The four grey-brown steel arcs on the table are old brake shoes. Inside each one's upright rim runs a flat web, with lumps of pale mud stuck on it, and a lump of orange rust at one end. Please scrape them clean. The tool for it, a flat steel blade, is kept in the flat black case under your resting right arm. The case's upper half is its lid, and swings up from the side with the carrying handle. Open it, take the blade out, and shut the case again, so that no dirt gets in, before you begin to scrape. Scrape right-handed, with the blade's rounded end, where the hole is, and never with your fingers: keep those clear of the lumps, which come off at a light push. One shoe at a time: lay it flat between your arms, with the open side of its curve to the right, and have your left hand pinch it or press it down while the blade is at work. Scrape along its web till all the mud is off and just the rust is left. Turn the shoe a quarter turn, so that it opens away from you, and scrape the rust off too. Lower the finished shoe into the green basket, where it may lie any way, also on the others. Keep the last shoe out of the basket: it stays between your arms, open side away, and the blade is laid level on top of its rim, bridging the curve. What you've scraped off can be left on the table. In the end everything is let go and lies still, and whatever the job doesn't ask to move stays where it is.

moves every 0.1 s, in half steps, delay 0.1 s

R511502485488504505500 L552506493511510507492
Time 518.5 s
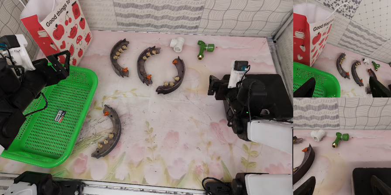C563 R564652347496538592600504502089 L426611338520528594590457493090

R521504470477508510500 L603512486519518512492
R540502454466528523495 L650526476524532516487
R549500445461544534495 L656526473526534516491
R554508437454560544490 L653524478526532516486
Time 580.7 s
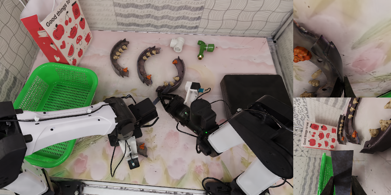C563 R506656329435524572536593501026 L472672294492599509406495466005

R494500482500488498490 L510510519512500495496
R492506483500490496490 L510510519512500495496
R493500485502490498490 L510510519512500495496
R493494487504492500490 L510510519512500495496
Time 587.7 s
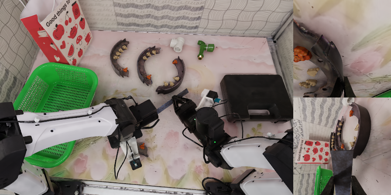C563 R518657326453535581542590486026 L472671292489599508411494456005

R462488502480404500490 L551456447516390495496
R470488499480408500490 L570462455517386492496
R471492495482408502490 L577468465518386494496
R473492488484408505490 L575468467516386497496
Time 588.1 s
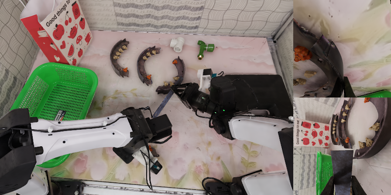C563 R517653335429541557547588494026 L479669282483599504440493420005

R471490469491406513490 L574466475512388501496
R469484453498406520490 L572466479510388503496
R468480433503406528490 L572468491510392503496
R467474425503408532490 L570468499510396503496
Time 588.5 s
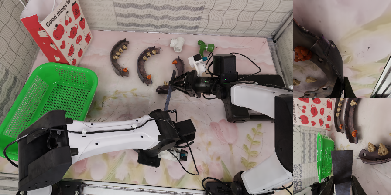C563 R515652338413542525545589509026 L494670279483599497489495401005

R472470434503418532490 L561474506508414503496
R477466444503430532490 L553480509508430501496
R485482449501452528490 L522492504506458501496
R491496451498470522490 L500502502506482501496
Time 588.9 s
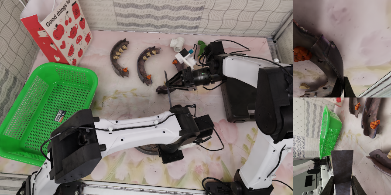C563 R511652337407536492532589531026 L506672281486599493528497404005

R499504442492488517490 L486506497504492502496
R503506445487496515490 L479512494501496506496
R500498458487500515490 L481510492500496504496
R498482476494500517490 L481510492501496506496
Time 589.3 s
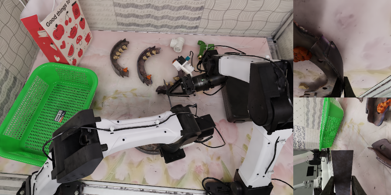C563 R512657330408535484529591532026 L507672281487599495532499405005

R493470491498500516490 L481510492501496506496
R493468491498502516490 L481510492499496506496
R493468491496502516490 L481510492501496506496
R493468491494502517490 L481510492501496506496
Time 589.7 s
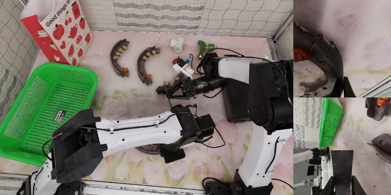C563 R512658329408535483528590532026 L507672281487599495532499405005

R493468493495502514490 L481510492499496506496
R493472493495500511490 L481510492499496506496
R495480494497500508490 L481510492501496506496
R500490496 L481510490501496506496
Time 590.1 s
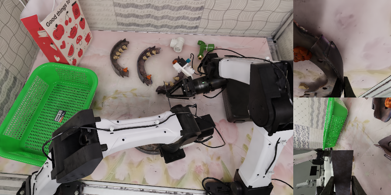C563 R511655328406530484524592531026 L507672281487599495532499405005

L481510492499496506496
L481510492499496506496
L481510492499496506496
L481510490501496506496
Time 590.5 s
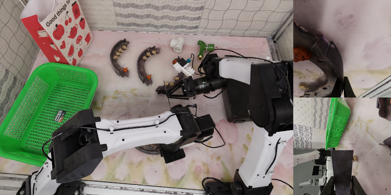C563 R511654328405527483521593529026 L507672281488599495532499405005

L481510492499496506496
L481510492499496508496
L481510494499496508496
L481510492499496508496
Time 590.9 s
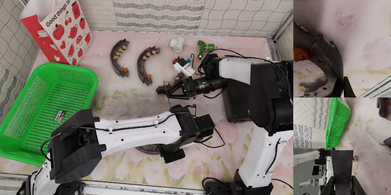C563 R511654328405527483521593530026 L507672281488599495532499405005

L481510492499496508496
L481510494499496508496
L481510494499496508496
L481510494499496508496
R500504500 L481510494499496508496
R500504500 L481510492499496508496
L481510494499496508496
R506524497502500498490 L481510494499496508496
R510544497506500499490 L481510494499496508496
R515556493 L481510494499496508496
R519566486500502498490 L481510492499496508496
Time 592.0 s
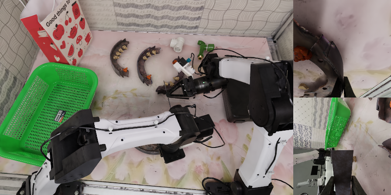C563 R511655328405527484521592532026 L507672281488599495532499405005

R513550489 L481510494499496508496
R508532495498502498490 L481510494499496508496
R498522500500504498490 L481510494499496508496
R494522499500506498490 L481510492499496508496
